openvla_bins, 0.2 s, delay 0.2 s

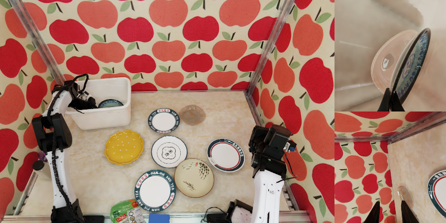R 361 79 763, 21 -36 91, -10 92 39, 32. L -371 4 1040, 52 32 79, 74 -62 -24, 5. Camera 858, -1 -64 -76

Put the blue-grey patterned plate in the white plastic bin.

128 128 128 128 128 128 89 128 128 128 128 128 129 54
